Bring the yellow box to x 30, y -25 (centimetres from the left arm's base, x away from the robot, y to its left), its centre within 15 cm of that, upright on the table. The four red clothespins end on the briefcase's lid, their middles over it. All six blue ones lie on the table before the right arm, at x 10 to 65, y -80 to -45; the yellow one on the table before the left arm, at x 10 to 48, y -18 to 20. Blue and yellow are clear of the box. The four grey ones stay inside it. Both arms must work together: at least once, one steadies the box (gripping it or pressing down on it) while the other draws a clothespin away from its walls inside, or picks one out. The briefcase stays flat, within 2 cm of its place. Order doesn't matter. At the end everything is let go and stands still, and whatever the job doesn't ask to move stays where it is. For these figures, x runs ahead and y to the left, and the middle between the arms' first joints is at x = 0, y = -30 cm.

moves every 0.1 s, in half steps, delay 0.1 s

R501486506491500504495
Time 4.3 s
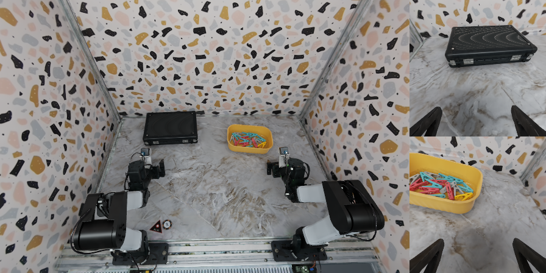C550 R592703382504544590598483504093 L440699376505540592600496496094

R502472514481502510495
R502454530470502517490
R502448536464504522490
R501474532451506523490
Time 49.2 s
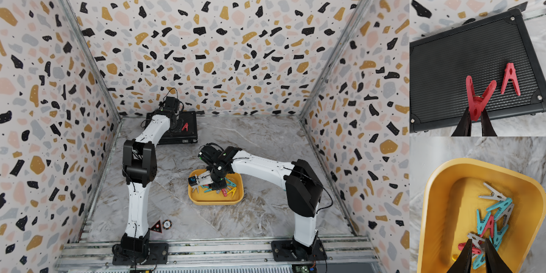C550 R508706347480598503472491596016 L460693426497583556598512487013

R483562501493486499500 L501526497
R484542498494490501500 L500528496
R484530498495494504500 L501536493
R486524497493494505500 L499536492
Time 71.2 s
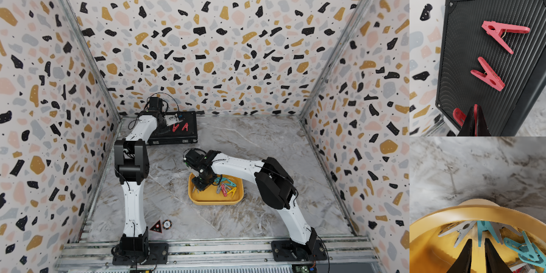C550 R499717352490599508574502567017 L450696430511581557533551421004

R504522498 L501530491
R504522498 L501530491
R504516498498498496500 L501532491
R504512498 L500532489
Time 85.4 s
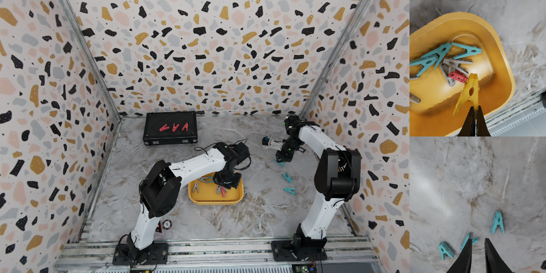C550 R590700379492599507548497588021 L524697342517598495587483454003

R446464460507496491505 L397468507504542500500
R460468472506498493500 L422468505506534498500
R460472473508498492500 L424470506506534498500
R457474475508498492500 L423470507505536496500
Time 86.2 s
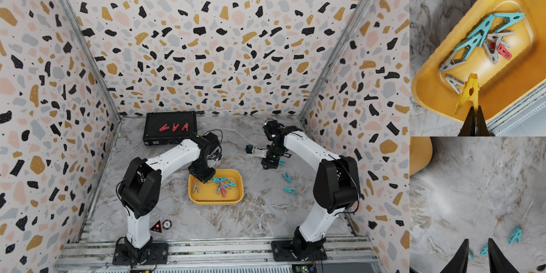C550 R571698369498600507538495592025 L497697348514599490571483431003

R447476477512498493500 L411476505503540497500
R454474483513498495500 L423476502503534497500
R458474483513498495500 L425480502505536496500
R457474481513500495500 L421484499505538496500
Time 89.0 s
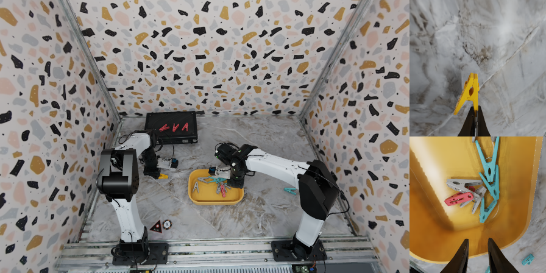C550 R536703351505599512522487597025 L445712360509598481510480403003

R492486512509502501500 L491490489
R491488510507502501500 L491490489
R493490509505502502500 L493492488
R498492505 L495492489
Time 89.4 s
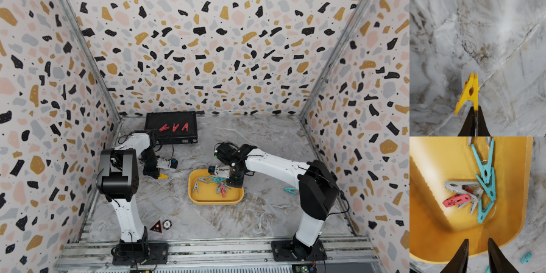C550 R535702352505599515523485596025 L444712359508598480509480402003

R499496503 L499492492
L499492494
L498494496
L500494500
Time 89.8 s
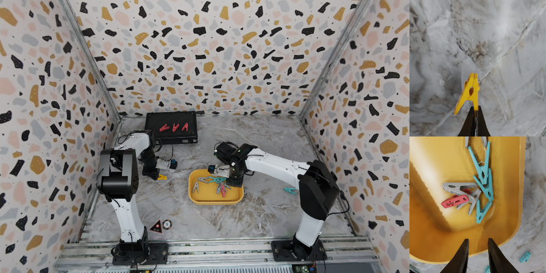C550 R535702352505599515524484596025 L444712358508597478508478403003

L500494500
L501494502
L501494502
hold
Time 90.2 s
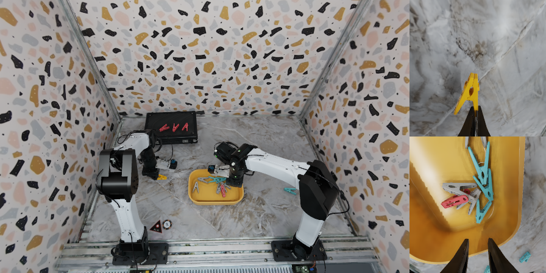C550 R535702352505599515524484596025 L443711358508597479508478403003

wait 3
R504518505499500494500 L500506500
R508538509499500487500 L500510500
R514558512498500479500 L500518500
R517570510494500476500 L500522504
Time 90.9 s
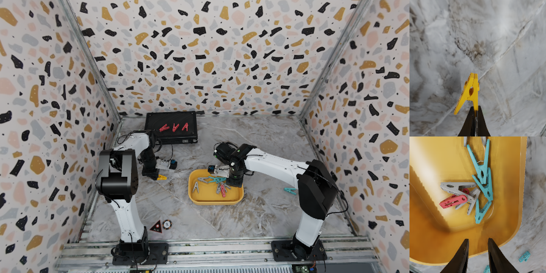C550 R536706353510598514523484596025 L443712357508597478508478403003

R517556508496500480500 L501520506
R514544507497498484500 L501524508
R512536508501498487500 L501526508
R511534506500498489500 L501526508
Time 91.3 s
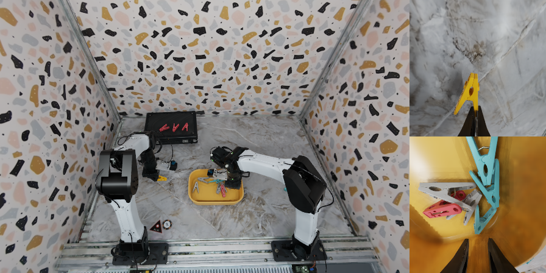C550 R537712354516598513522483596025 L443714357508597479508478403003

R512534503497500488500 L501526508
R513532501497500488500 L501528506
R514534498497500488500 L502532504
R513528499497500488500 L502530504
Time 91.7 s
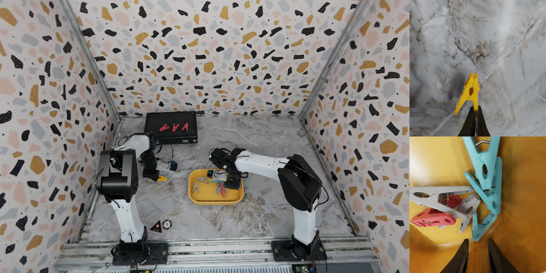C550 R537715355520597513521482596025 L443715358508598481508480402003

R513528499498500490500 L502532504
R514530498497500488500 L502532504
R514526496498500490500 L501532502
R514524496496500491500 L501528502
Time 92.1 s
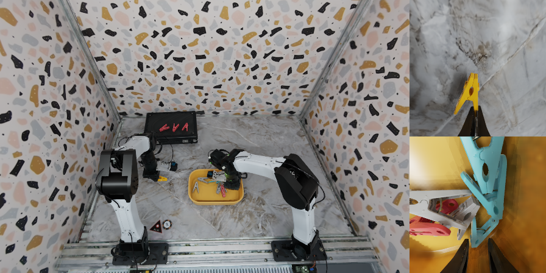C550 R538717356522597514521482596025 L444716358508598481508481402003

R513520495497500493500 L501526502
R513518495497500493495 L500524500496500500516
R513518495497500493495 L500524500496500500516
R514518492496500491490 L502520499497500499511
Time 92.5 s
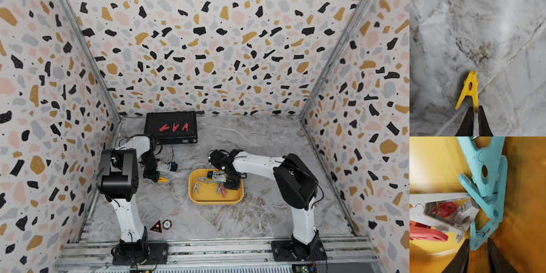C550 R538717356522597514521481596021 L444718358508598480508479402017

R514518492496500491490 L500512500
R512516493495500493491
R512516493495500493492
R511516491495500493495
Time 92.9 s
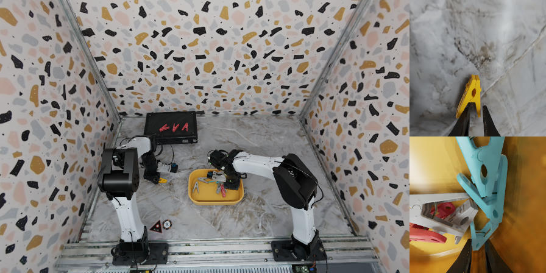C550 R538717356522596515521481596017 L443719358508598480508479402018

R511516491495500493495
R511516491495500493505
R511516491495500493500
R511516491495500493500
R511516491493500494500
R511516491493500494500
R511516491493500494500
R511516491494500496500
R511516491494500496500
R509502490494500496500 L502480499
R503490488494500496500 L502462499
R495456483494500496500 L514428498500490500500
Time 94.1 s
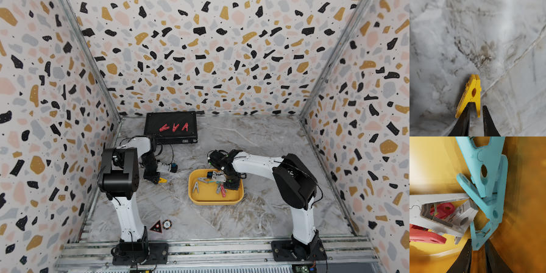C550 R538717356524596514520481596017 L443718357508597478508477403018

R489422479494500496500 L524396501503480503500
R488398481 L535392500509472505500
R493388483 L543400495509468505500
R507384482 L547418489507464506500
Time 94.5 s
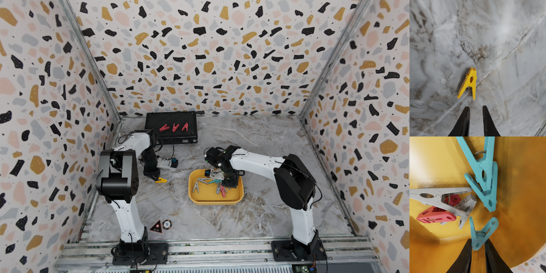C550 R535707355526596513519482596017 L447706357508598481519480404018

R512402482 L535442491504470505500
R540418481 L534448494506468504500
R569434477 L540446496510466504500
R590442477 L547442498512462503500
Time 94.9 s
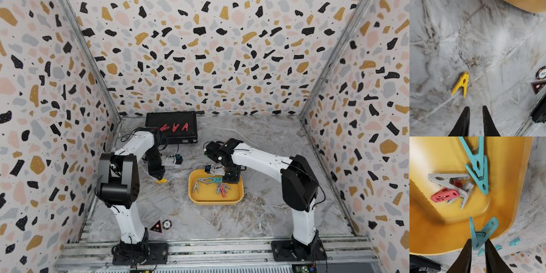C550 R540698353526596512520483596017 L453702355508598482532480407018

R574452484 L539448501513470501500
R570466490 L539456501512468502511
R573480488502496504500 L543462499512466502511
R588488487502494504500 L553462497512464503506
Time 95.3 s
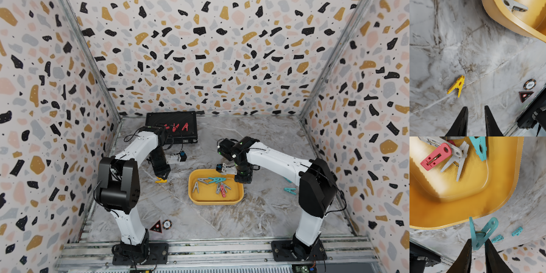C550 R550696351527596510521484596017 L457699354508598484543482412028

R568480495504496505500 L545462498512470502500
R564484501508494508500 L545468498513466501500
R564496501509492507500 L549474497513464501500
R577508493507492506500 L557476495513462501500
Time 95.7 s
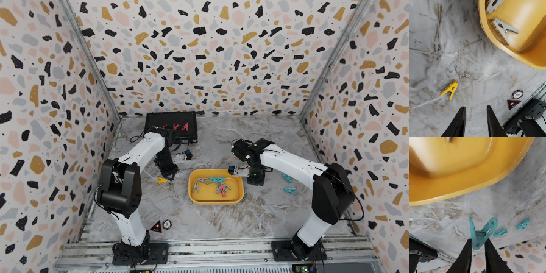C550 R565698349528596508522485596017 L466697352508599488556485418028

R561500500507494506500 L549478499513468501500
R554504505509494507500 L546480502513466499500
R554514505509492507500 L548482501514464498500
R569526499509492505500 L556482498514460498500
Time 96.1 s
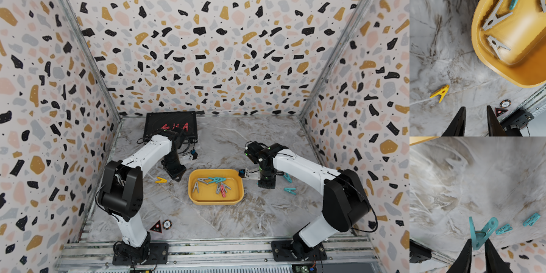C550 R576702347528596508522486596017 L473697350508599490567487427028

R554516503509494505500 L549480499514468498500
R547520508511492506500 L548478501514466498500
R546526511512490508500 L549480503516464497500
R559538505509492507500 L555480501516460497500
